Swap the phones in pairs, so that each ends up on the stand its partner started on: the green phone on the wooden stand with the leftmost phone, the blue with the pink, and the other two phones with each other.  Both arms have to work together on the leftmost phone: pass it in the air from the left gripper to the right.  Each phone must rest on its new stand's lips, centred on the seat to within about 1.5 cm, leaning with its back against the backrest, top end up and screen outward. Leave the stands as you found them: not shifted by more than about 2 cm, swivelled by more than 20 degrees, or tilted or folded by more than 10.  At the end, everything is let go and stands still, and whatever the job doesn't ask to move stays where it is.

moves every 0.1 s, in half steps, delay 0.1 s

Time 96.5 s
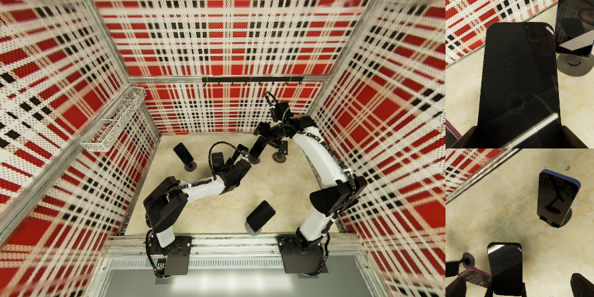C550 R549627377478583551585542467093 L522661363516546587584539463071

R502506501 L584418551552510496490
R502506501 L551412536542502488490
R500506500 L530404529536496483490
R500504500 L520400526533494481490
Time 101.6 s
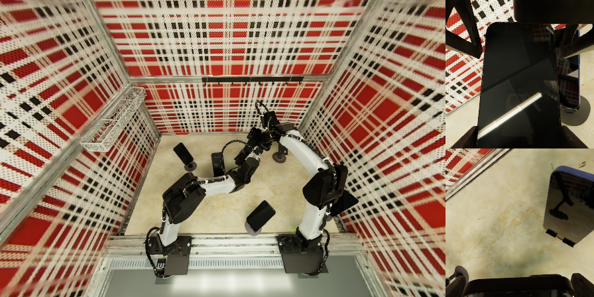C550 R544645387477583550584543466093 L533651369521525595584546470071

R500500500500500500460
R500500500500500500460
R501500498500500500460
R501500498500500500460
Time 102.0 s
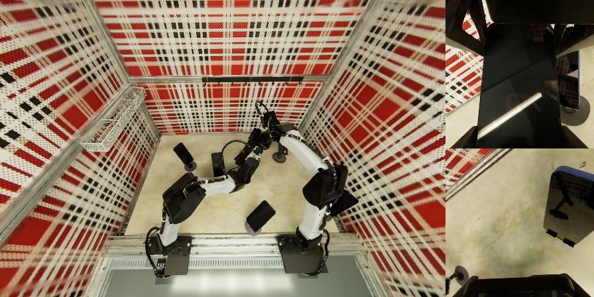C550 R544645387477583551584543466071 L533651369521525594584546469071

R501500498500500500460
hold
hold
L500500500502500501523
L500500500502500501523
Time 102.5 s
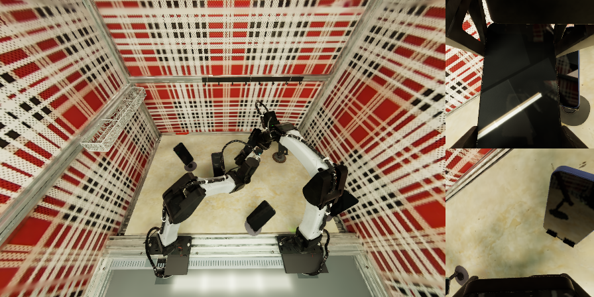C550 R544645387477583550584543466071 L533651369521525594584546469072

L500500500502500501520
R499492502 L500506500
R498490504 L498512499
R498490504 L498514499
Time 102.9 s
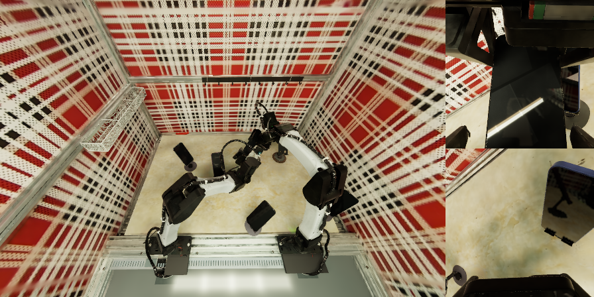C550 R544646386478584549584543466071 L533649369521524595585544470093

R498490504 L493502487498500504500
R498490504 L488492476499500502500
R498490504 L485488460
R499490502 L477494449
R516480513507494495490 L475508444497498505500
R535470523512488490490 L475520444494496508500
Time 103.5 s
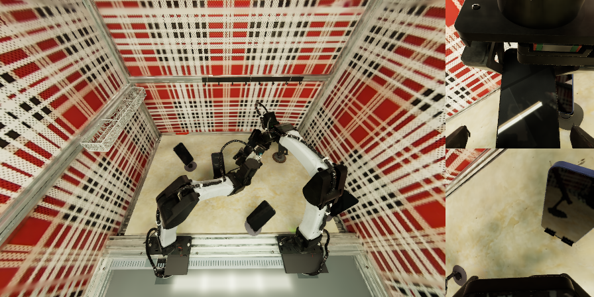C550 R544646386478584550584542466071 L533642362523520595585543470093

R570462539518478482490 L478534452493496510500
R605466549520472474490 L479542462493496510500
R639480550521466464490 L478546477492496511500
R649494547521460457490 L481546488491496509500
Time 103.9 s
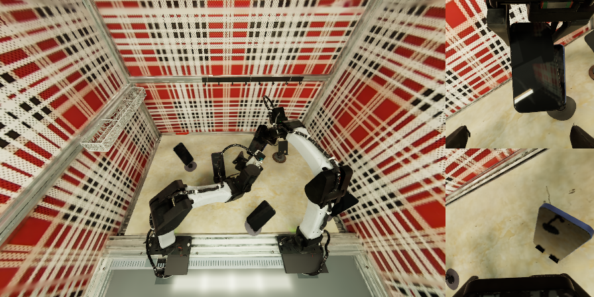C550 R558639393481580557590537478071 L532642356523521595585544470093

R651502539521454452490 L484538496492496507500
R649502535521452452490 L485536494492496507500
R636502529522454455490 L485536494493498510500
R626504526523458456490 L487536495493498510500
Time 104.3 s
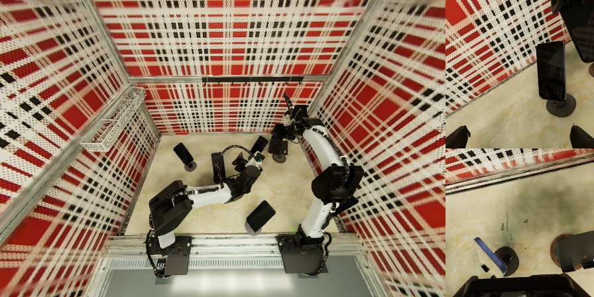C550 R582639397488580559598520494071 L531643356523521595585544470093

R594510518519464465490 L488532496494498508500
R569522511511470474490 L492520498495498504500
R533518506507478483490 L496512500
R510510507505486491490 L497506501
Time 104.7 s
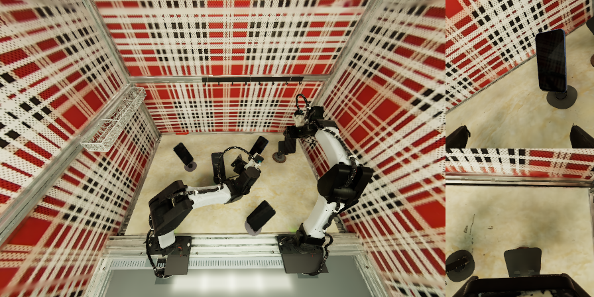C550 R599640399492577563600503508071 L530646355521524595584545470093

R499510506504490497490
R497510505502494501490
R498510504
R498512504
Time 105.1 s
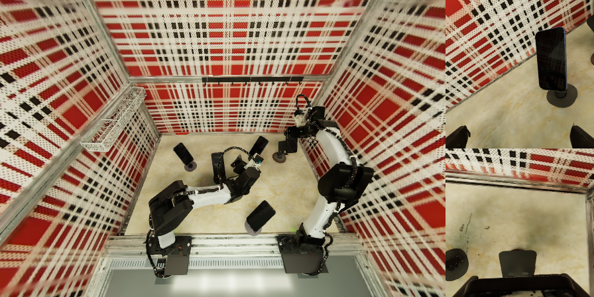C550 R599640400492576564599500513071 L530647355521525595584545470093

R499512502
R502508501
R502504501
hold
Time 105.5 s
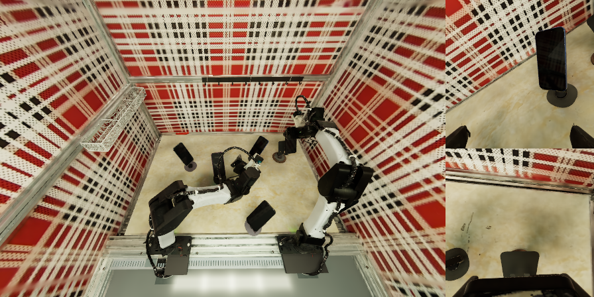C550 R598641400490576564599501514071 L530647355521525595584545470093

hold
hold
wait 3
R499506520501502498490 L488488489496504500500
R497510539 L475474478492508503500
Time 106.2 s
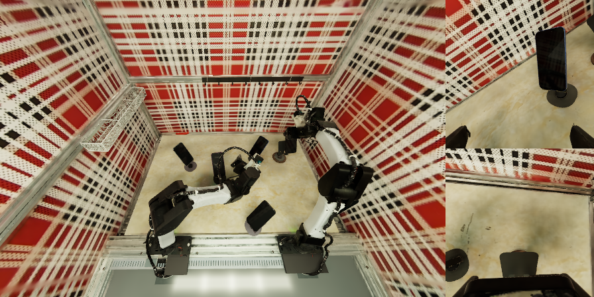C550 R599641400490576564599501514071 L529647355521525595584546469093

R494520563 L451460456483514502500
R492520575505504498490 L437448440475520500500
R490520562505504498490 L416458420467524503500
R485518551505504498490 L400480407461524506500
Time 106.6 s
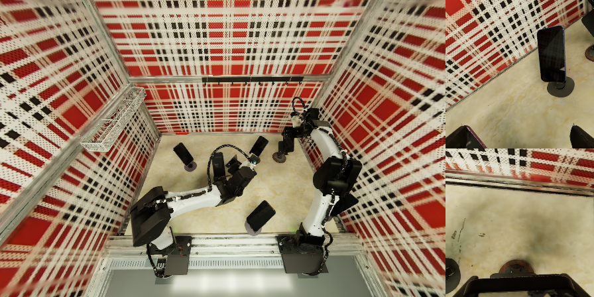C550 R600650410490577563599502513071 L520637347528531591582542461093

R486508535506504497490 L391514398454524510500
R490498528511504497490 L391536393451524512500
R493488517511504497490 L402550399453520512500
R495488506511502497490 L414556405458518512500
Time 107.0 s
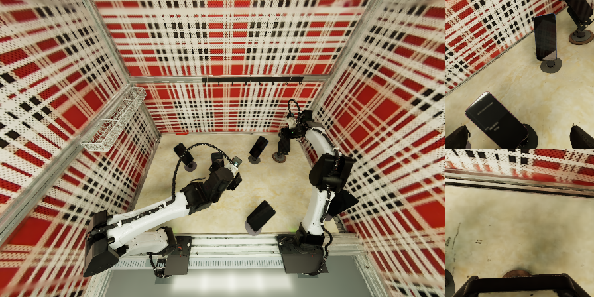C550 R598655413491577563599501513071 L504633334535543583578535448093

R496496495506502497490 L437558426464514513500
R494494490506502497490 L453554444468510513500
R496480491508502497490 L477544467477506510500
R496474491511502497490 L489534478483506507500
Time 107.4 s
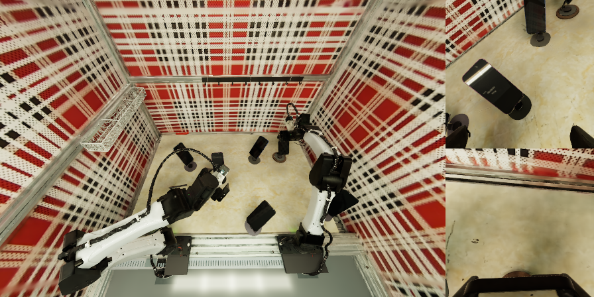C550 R598661412491578562599502513071 L493637324538555574574530440093

R496486491506502497490 L497524489488504505500
R496498491504502497490 L499516493492502503500
R497498492 L500508496
R497498494 L500508496
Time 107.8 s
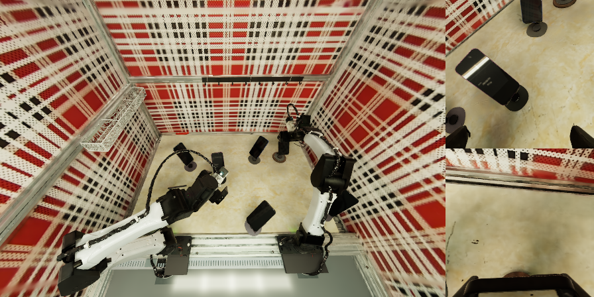C550 R598660412491576565599501513071 L492640322538559571573529438093

R497498494 L502506496
R497498494 L501504498
R497498494
R497498494
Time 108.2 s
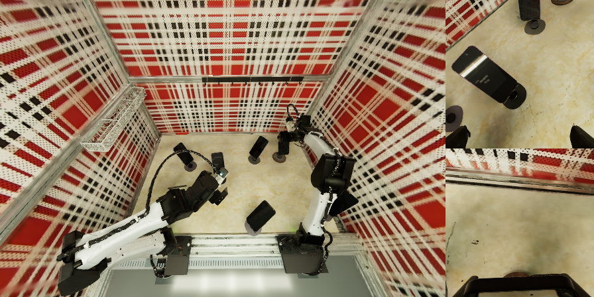C550 R598660412491576565599501513071 L492641321538561570572528437093

R497498494
R497500494
R497500494498502499523
R497500494498500499523
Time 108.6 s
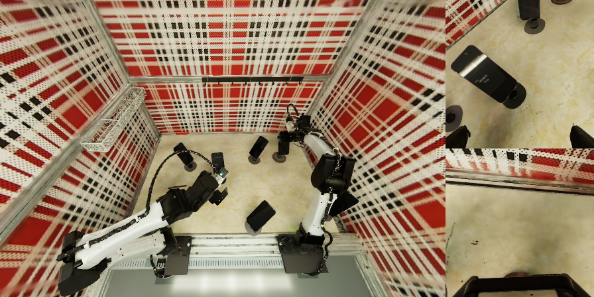C550 R598660412492575565599500512072 L492641321538561570572528437093

R498500495497500501521
R499490497
R500488500
R500488500
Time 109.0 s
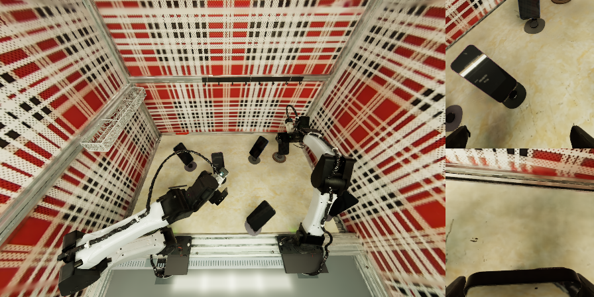C550 R598662411492577564599500512093 L492641321538561570572528437093

R502466488
R504444475504502500500
R498412456502508501500
R492392442499516502500
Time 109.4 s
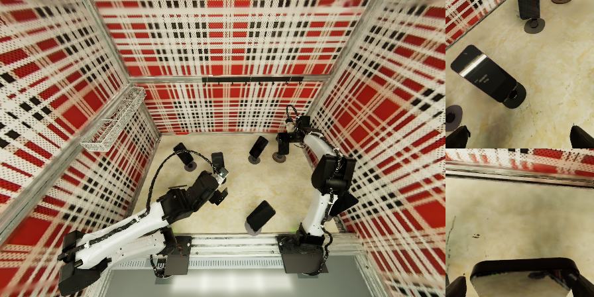C550 R598659408492577563599500511093 L492641321538561570572528437093

R468398436489534503500
R443412441479550505500
R426424439478560504500
R430436427477568501500
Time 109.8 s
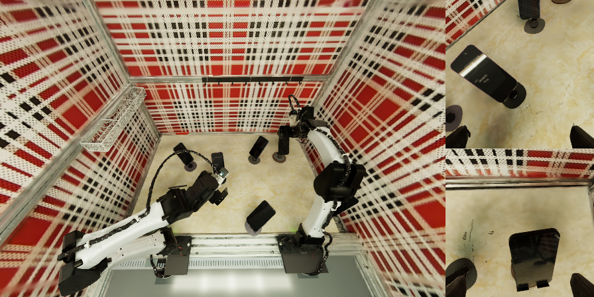C550 R588637401501578563600502496093 L492641321538561570572528437093

R450468424480576496500
R467488426484582492500
R470524446490582485500
R469546464496580482500
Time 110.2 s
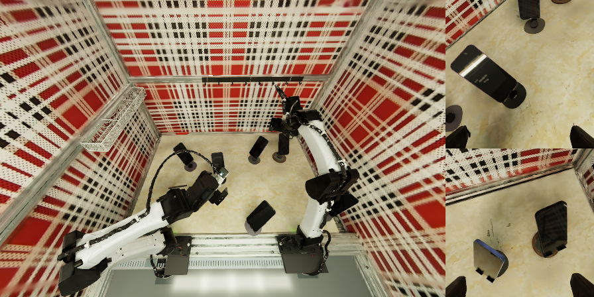C550 R576625391517579559595503469093 L492641321538561570572528437093

R462578487504576475500
R456596502514574469500
R448620518525566466500
R440632527533558463500
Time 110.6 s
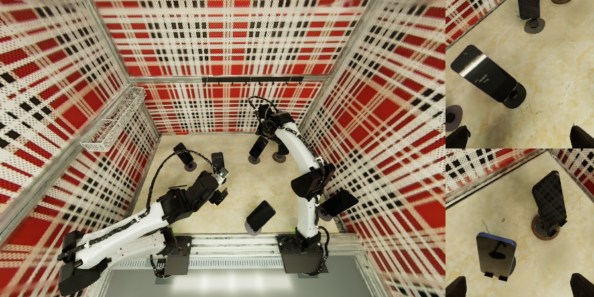C550 R564634388541575552581496442093 L492641321538561570572528437093

R447632524538546466500
R450630521540538467500
R468606513534528470500
R478580511530520473500
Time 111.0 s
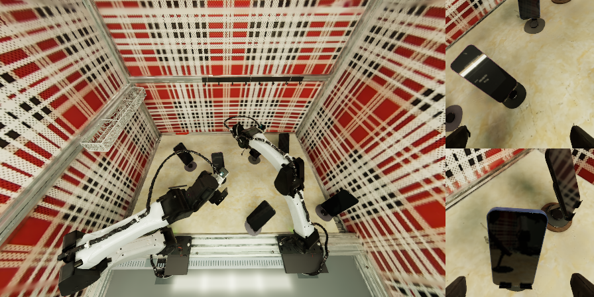C550 R551654390559562552569496428093 L492641321538561570572528437093

R497550505518514478500
R512530504512510481500
R517520502505508482500
R518522500500506482500
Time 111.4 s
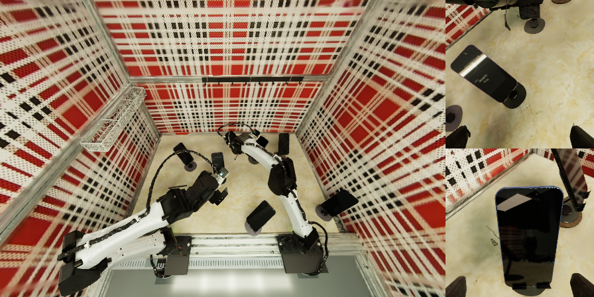C550 R547660391564554555565502424093 L492641321538561570572528437093

R519524499498504483500
R516524499496502482500
R514524499495502484500
R510522498495502488500
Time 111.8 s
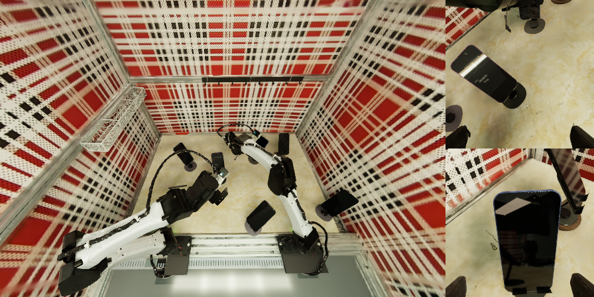C550 R548660391566551555564501423093 L492641322538561570572528437093

R508514497496500491500
R506502497
R504494497
R500490500
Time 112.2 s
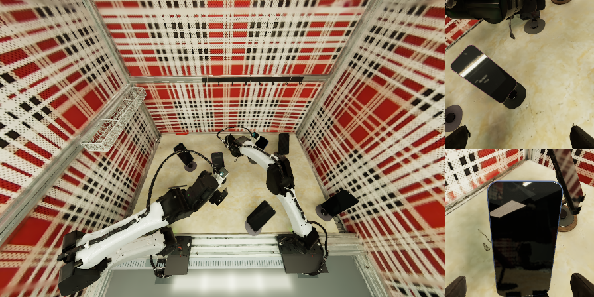C550 R549664390569549554563496423093 L492641322538561570572528437093

R499488502
R497490501
R497490501
R497490501
R499490502
R499490502
R499490502
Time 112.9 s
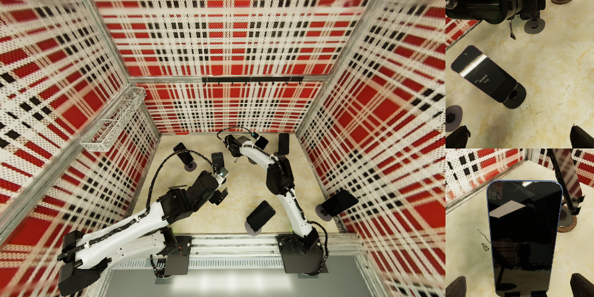C550 R549664390569548554563495423093 L492641322538561570572528437093

R506478505511500501500
R511466510519500499500
R520464513523500494500
R526464516525498491500
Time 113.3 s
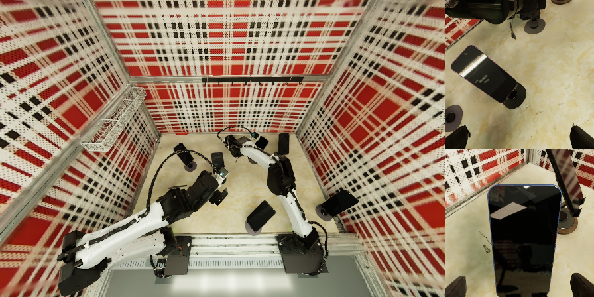C550 R549662391569546556564497423093 L492641322538561570572528437093

R531474519523500490500
R534482522521500491500
R529496527515502492500
R527508526509502496500
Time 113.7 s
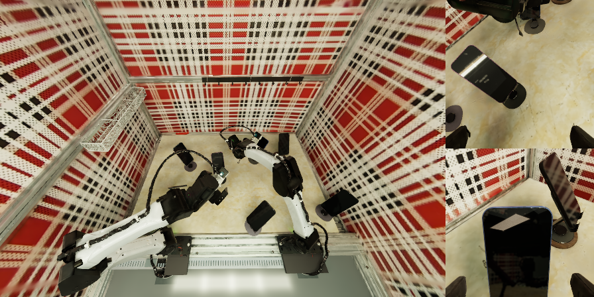C550 R554660392571538560565499424093 L492641322538561570572528437093

R517506520506500497500
R512506511
R506502505
R503496504
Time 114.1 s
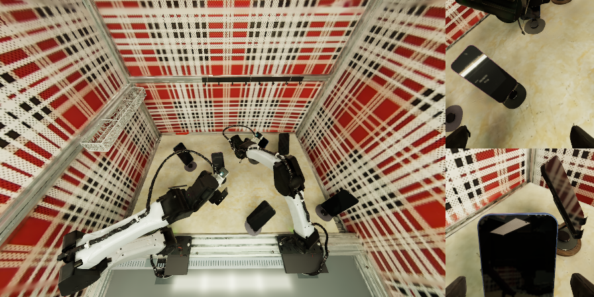C550 R556662394571535561565499424093 L492641322538561570572528437093

R504494502
R504494500
R504496500
R504496500
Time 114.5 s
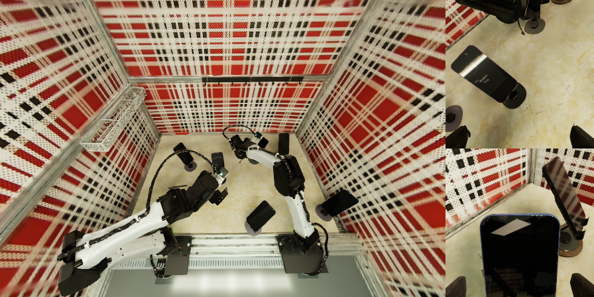C550 R556662394571535561565500424093 L492641322538561570572528437093

R509498505
R512500511
R517504516
R517510516
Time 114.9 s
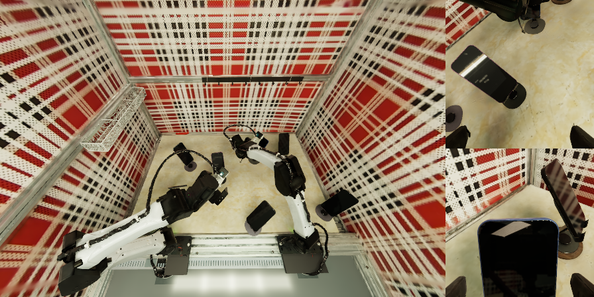C550 R558661396572534561565501424093 L492641322538561570572528437093

R515512515
R511512513
R503508511
R498504508
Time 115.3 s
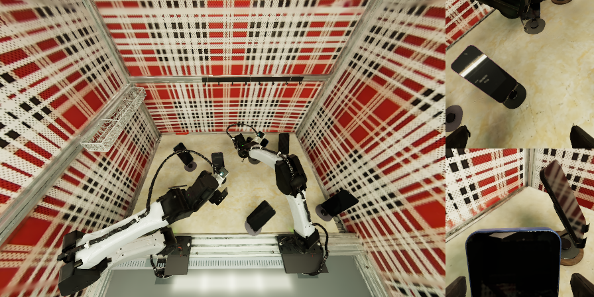C550 R561663397573533560564500423093 L492641322538561570572528437093

R495502506
R494504503
R494504503
R496504503
